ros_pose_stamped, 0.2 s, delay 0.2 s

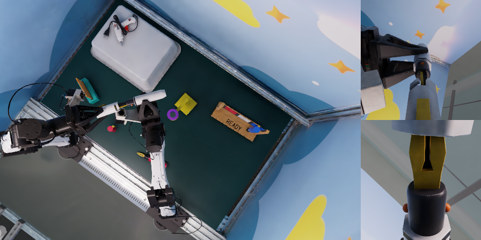R 353 21 595, 30 28 91, -56 -72 41, 26. L 239 102 603, 81 -59 -3, 25 30 92, 27. Camera 313 -144 1471, 6 4 -100, 58 -81 0
right_pose: {position: {x: 0.3527, y: 0.0210, z: 0.5954}, orientation: {x: 0.100, y: 0.186, z: 0.923, w: 0.323}}
right_gripper: {position: 0.0261}
left_pose: {position: {x: 0.2391, y: 0.1022, z: 0.6035}, orientation: {x: 0.561, y: 0.448, z: 0.186, w: 0.671}}
left_gripper: {position: 0.0269}

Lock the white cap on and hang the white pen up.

right_pose: {position: {x: 0.3414, y: 0.0304, z: 0.5953}, orientation: {x: 0.096, y: 0.188, z: 0.928, w: 0.306}}
right_gripper: {position: 0.0000}
left_pose: {position: {x: 0.2402, y: 0.1020, z: 0.6022}, orientation: {x: 0.562, y: 0.448, z: 0.186, w: 0.670}}
left_gripper: {position: 0.0000}
